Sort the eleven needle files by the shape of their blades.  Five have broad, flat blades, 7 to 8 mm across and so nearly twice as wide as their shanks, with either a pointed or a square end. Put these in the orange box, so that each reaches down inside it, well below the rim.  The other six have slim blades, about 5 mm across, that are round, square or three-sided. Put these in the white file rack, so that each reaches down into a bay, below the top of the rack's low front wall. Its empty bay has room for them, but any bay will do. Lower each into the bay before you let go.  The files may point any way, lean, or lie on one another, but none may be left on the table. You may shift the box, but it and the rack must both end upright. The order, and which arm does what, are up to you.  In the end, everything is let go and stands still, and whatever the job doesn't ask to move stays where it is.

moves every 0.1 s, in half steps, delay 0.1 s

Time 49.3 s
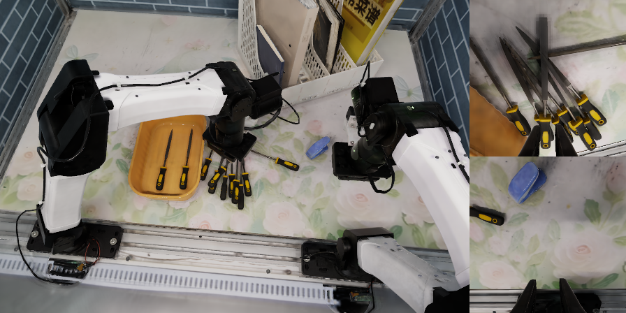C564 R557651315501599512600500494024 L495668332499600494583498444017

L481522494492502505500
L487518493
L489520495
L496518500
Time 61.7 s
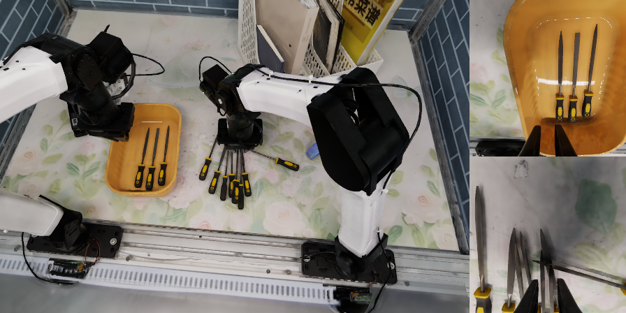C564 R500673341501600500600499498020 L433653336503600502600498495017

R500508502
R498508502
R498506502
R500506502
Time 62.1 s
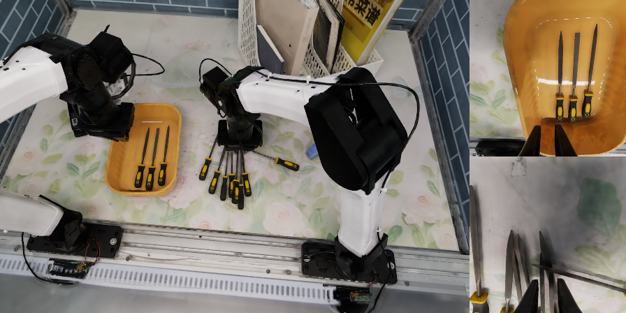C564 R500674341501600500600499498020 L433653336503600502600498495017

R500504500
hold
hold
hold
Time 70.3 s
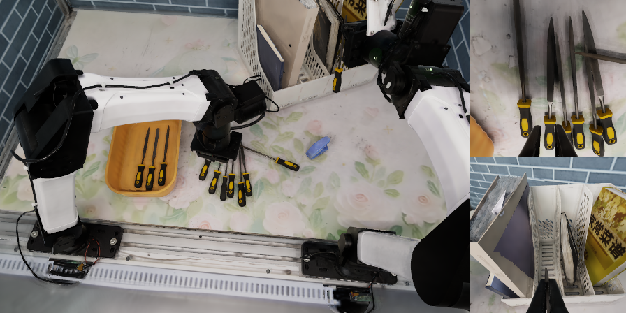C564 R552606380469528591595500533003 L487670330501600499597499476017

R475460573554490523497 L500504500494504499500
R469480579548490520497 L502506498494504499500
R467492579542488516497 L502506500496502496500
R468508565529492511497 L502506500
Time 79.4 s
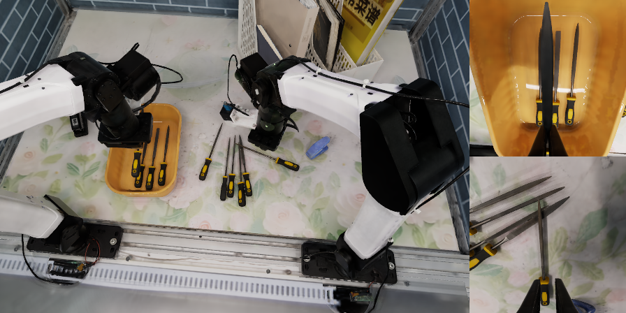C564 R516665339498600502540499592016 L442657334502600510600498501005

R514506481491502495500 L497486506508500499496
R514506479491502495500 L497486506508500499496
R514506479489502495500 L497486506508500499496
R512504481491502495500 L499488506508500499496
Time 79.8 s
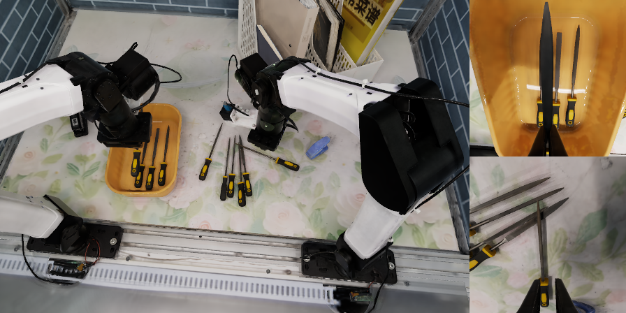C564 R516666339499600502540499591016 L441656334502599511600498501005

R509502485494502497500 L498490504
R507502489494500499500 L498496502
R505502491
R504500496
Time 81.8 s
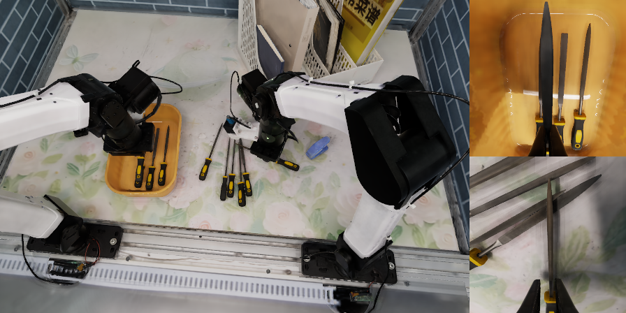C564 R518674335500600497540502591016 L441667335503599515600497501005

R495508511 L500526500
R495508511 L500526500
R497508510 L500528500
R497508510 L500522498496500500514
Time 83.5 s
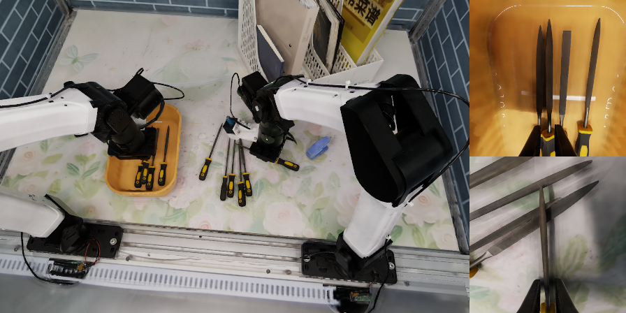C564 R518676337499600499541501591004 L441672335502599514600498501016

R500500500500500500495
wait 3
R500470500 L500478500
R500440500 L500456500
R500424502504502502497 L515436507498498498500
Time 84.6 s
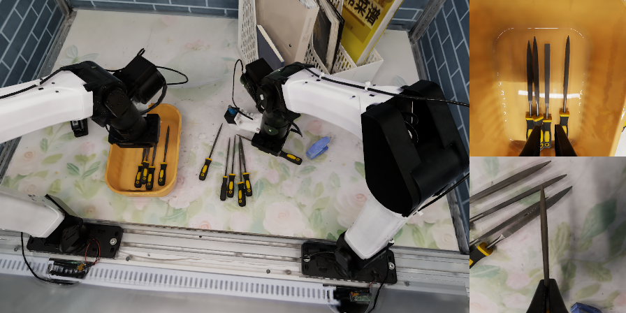C564 R520665339494600505546498589003 L448660338506599513600494500016

R547434534535526531497 L571466511490490497500
R544438544537524533497 L574472515491490495500
R541438550539522534497 L578476517491488495500
R537434555542522536497 L580488519492488499500
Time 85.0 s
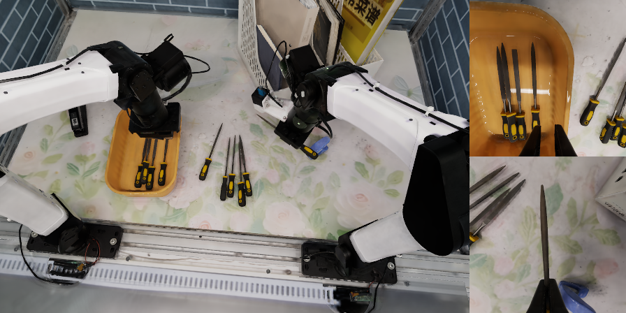C564 R531657343483596521561493579003 L461657340507599509600492501016

R533432555544520536497 L582496518492488501500
R531428555546518536497 L582504518494488503500
R530426557548518536497 L578508517494488503500
R528424562548518536497 L578510519494488505500
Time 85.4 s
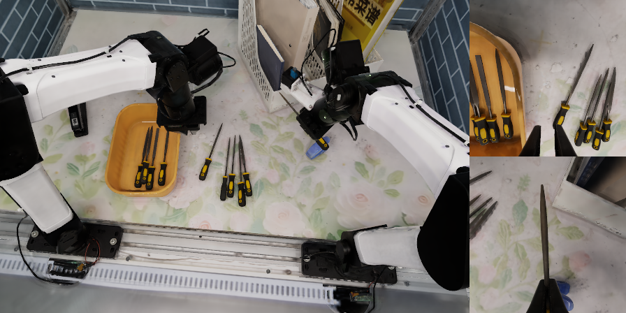C564 R539650350474588540573491567003 L474658344507600506600493504016

R528422564548520536497 L578510519494488505500
R527420570550520537497 L578508519496488504500
R529416572550522537497 L578508517496488504500
R525412578552522535497 L576508515495488507500
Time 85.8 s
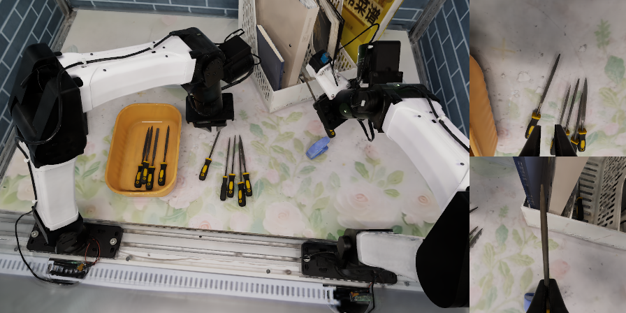C564 R546644358468575558583493555003 L488661347505600504600494506016

R522408580551522533497 L572508515495490507500
R510420563545514526497 L543508506495490507500
R508426560540512522497 L524512500495490507500
R505436556536512521497 L514514497495492507500
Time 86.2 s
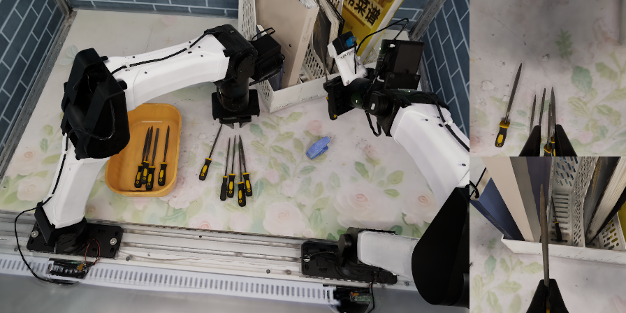C564 R550637366467560572590496544003 L499663350504600503600495509016

R507440556534512519497 L520514502494492505500
R509448549530510517497 L520516502496494504500
R505454536525506512497 L512510499496494504500
R503456532523506510497 L504512496496494504500
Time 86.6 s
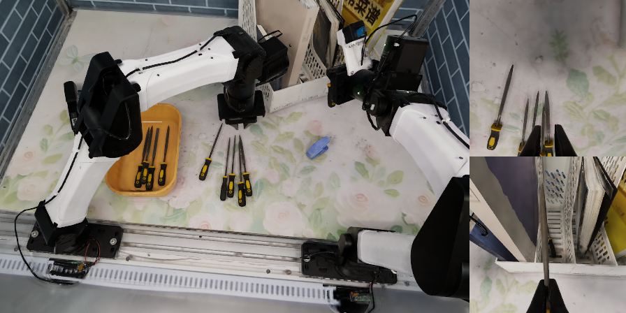C564 R552633372467551579592500538003 L502665351503600502599496510016

R501458528521504508497 L500514496498494502500
R501462528521504506497 L500518498
R501462528521504506497 L500524498
R501460528521504506497 L502526498
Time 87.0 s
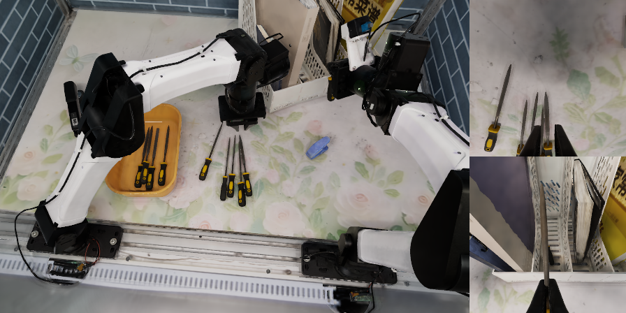C564 R552631375467547582593502536003 L502667350503600502599497511016

R503462528521506506497 L502526498
R502464524518504504497 L502522500
R502466518516504502497 L502514500
R501468514516502500497 L504508500
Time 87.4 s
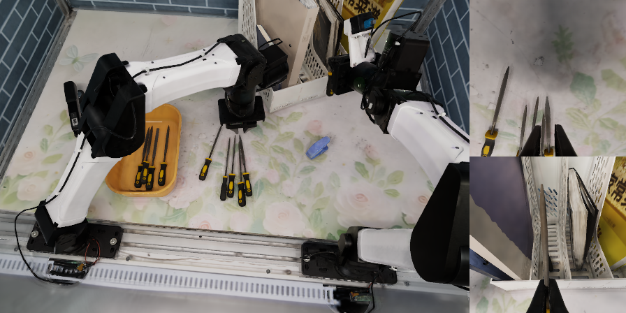C564 R552630377468544584594503534003 L502669350503600502599497511016

R501470512514502501497 L502508498
R503470512514502499497 L500508498
R503472512514502499497 L500508498
R503476510512502499497 L500508498
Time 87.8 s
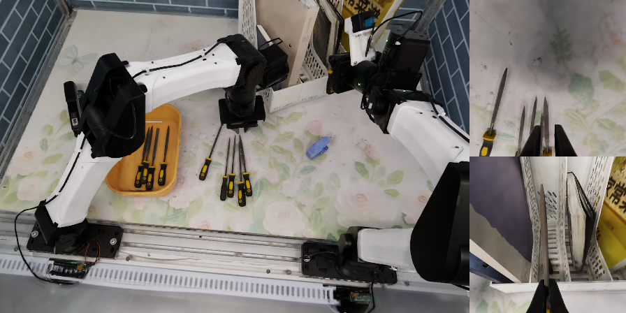C564 R552629378468542585594503534003 L502669351503600502599497512016

R503482506508502499497 L500508498
R502488504 L500506498
R500494500 L500504498
R500496500
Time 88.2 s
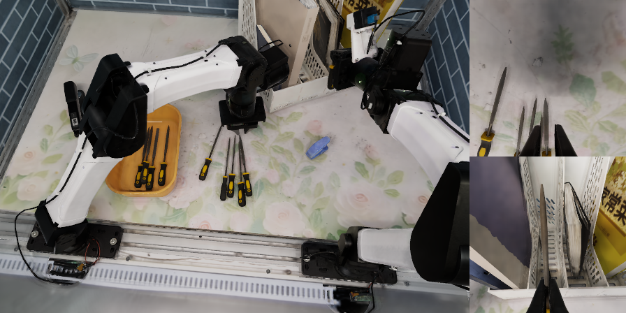C564 R553627379469539587594502533003 L502670350502600501599497513016

R500496500
hold
R500496498
R500496498
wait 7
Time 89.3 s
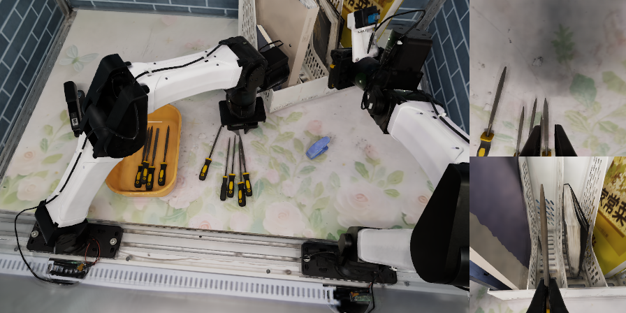C564 R553627379469539587594501533003 L502670350502600501599497513016

hold
hold
hold
hold
hold
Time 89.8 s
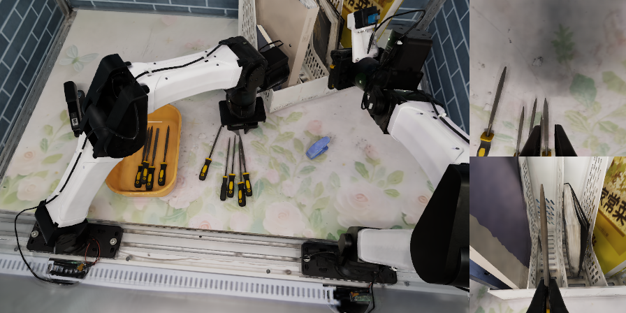C564 R553627378469539587594502533003 L502670350502600501599497513016

hold
R493494515510500503497 L498500502498502500500
R489490527516498504497 L498502502496502500500
R481480550529498509497 L498504504494500501500
R472484567536496515497 L500506504492502499500
R467490579536494515497 L502506504494502499500
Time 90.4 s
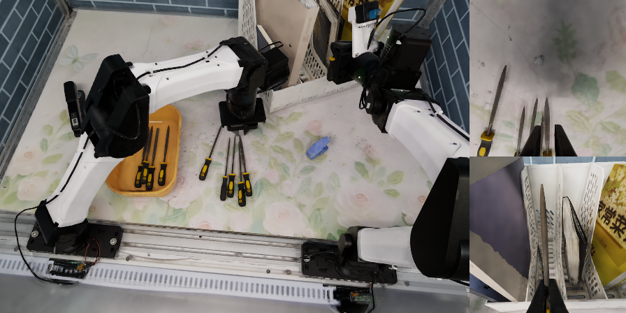C564 R551624384468529590594501534003 L502671349502600499599499513016

R468486581538494515497 L499504506494502499500
R473488573533496511497 L499506508
R478482566529498509497 L499508510
R491494537514502503497 L499510508
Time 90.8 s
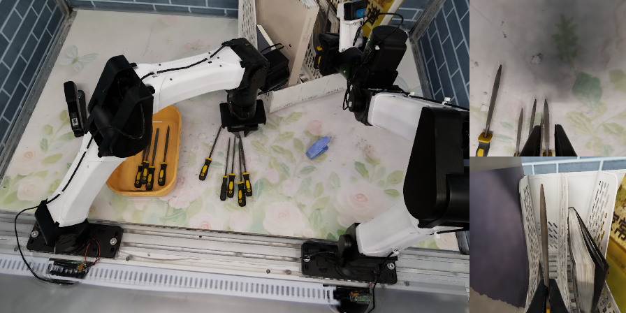C564 R547627395464518592593502536003 L502672349501600497599499512016

R501512510500506496497 L501512508
R506530497487506493497 L501514508
R504542496479506492497 L499518508
R502560498483504492497 L499520506
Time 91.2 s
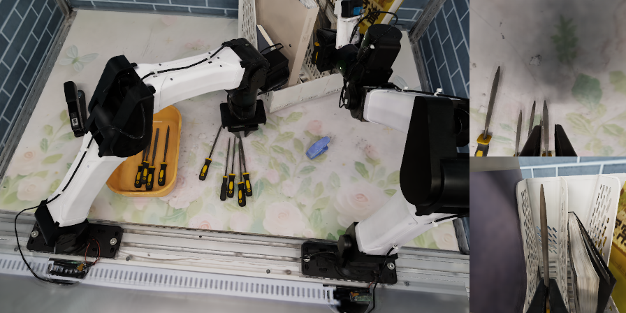C564 R547630396465521592594502535003 L502673349502600497599499512016

R500568500489502493497 L497520506
R498556502495502494497 L497516506
R498572502 L497514506
R496574502 L497512506
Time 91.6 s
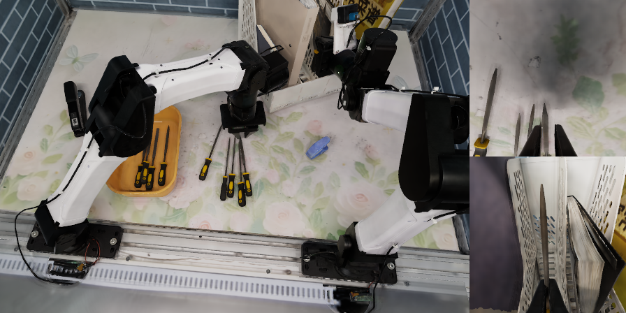C564 R548635396467525591594502534003 L502674349502600497599499512016

R496568502 L499512506
R496560502 L497512506
R496548500 L497514506
R496538502 L496512504
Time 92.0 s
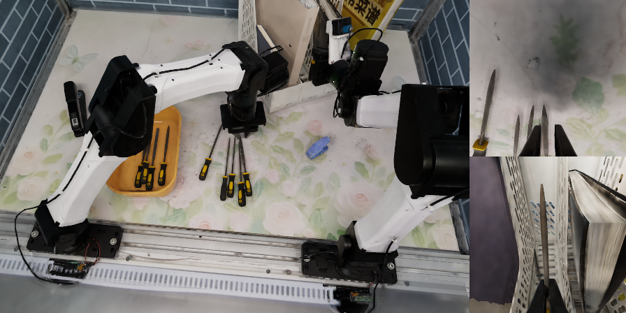C564 R548643396467526591594502533003 L502675349502600497599498512016

R496538500 L498510504
R496538500 L500506502
R496542498 L500506502
R496544498 L500506502
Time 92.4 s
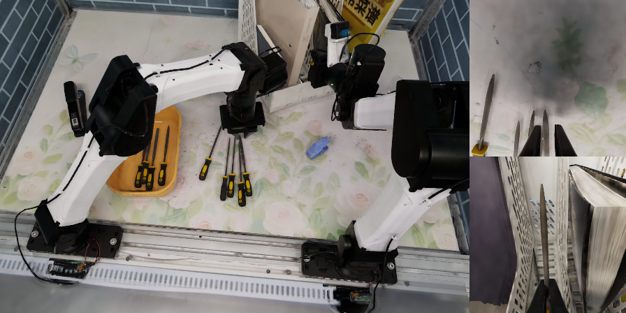C564 R548645397467525591594502533003 L502675350502600497599498512016

R496540496 L500506500
R498534496498500498514 L500504500
R498528496498500498513 L498504500
R498526496500500498511
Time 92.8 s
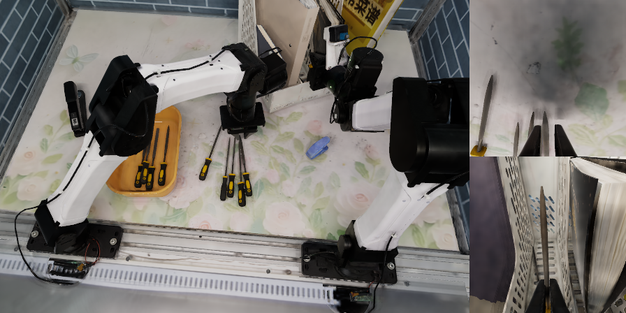C564 R548646397467524591594502533015 L502676350502600497599498512016

R498528496
R497530494
R497530494
R498518496
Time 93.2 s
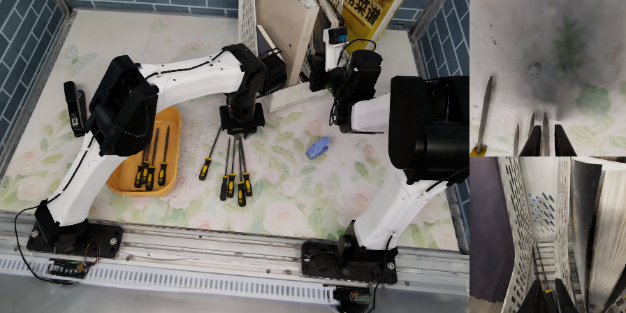C564 R548649396467525591594501533016 L502676350502600496599498512016

R498504500
hold
hold
hold
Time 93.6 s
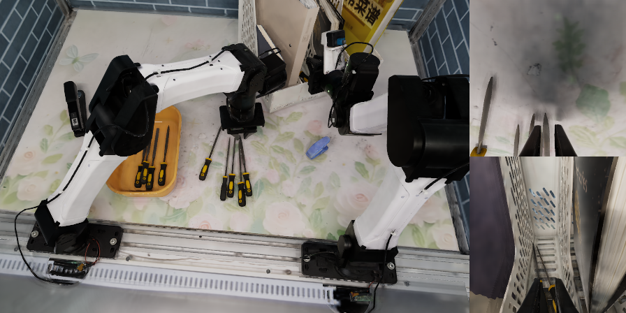C564 R547650396468525591594501533016 L502676350502600496599498512016

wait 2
L502500500
L502502500
L502506500
L502510500
L502512500
L502514500
L502514500
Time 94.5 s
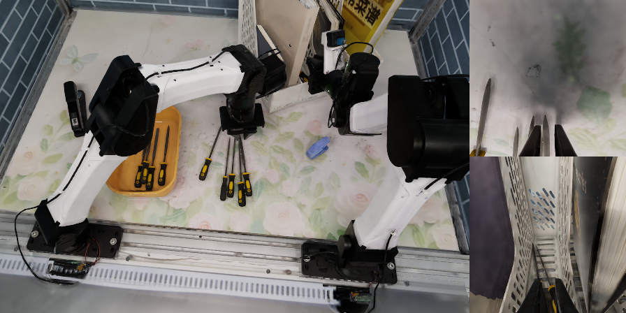C564 R547650396468525591594501533016 L502677350502600497599498512016

L502512500
L502512498
L502510500
L502508498
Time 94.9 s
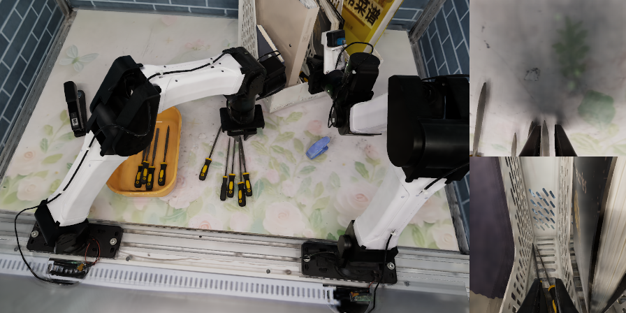C564 R547650396468525591594501533016 L502679350502600497599498512016

L502506498
L502506500
L502506498
L502506500
L502506498
L502506498
L502506500
L502506500
L502506500
L502506500
L502506500
L502506500
L500506500500500500484
L500506498500500500484
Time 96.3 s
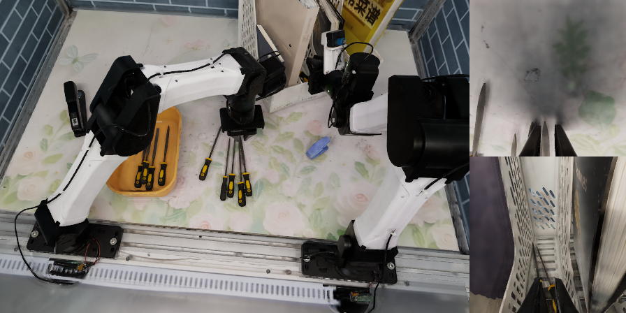C564 R547650396468525591594501533016 L502679350503600497599498512006

L500506498500500500495
L498506498500500500495
L496506498498500502495
R505496487 L504502498
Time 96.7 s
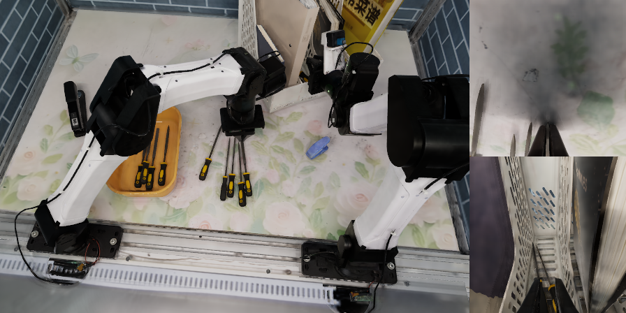C564 R547650396468525591594501533016 L502679350503600497599498512006

R509492473 L512500499
R512490459494500501500 L512498501
R514474453494500499500 L508496501
R515470446490502497500 L502472500
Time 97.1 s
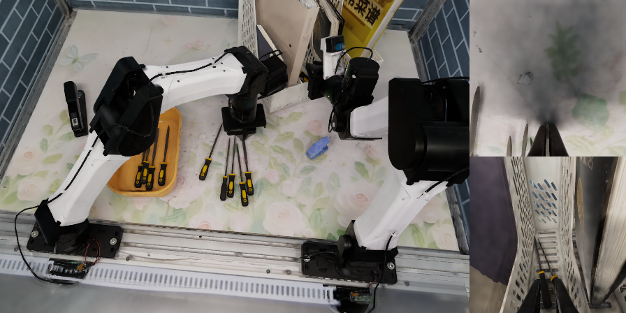C564 R548652391467529590594502533016 L503679351503600497599498512006

R515470444486502497500 L502448502
R508482441482504496500 L496426502
R504494439478504496500 L490408501
R498506436473504494500 L460410498496502502495
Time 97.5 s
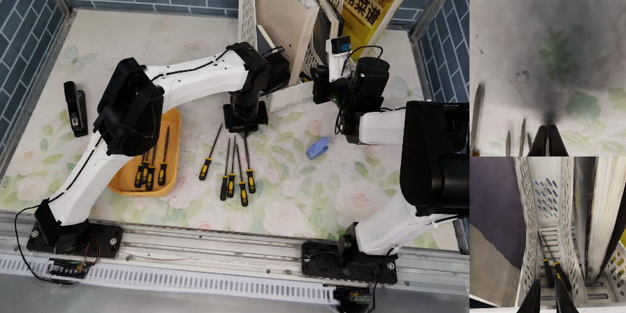C564 R549647384469536588595504532016 L504675352502600497599498512006

R496512434473506494500 L434418498492504503495
R488512435473506493500 L410422501492506503495
R488512435473506493500 L400414505494506501495
R481516429469508493500 L406410507498508496495
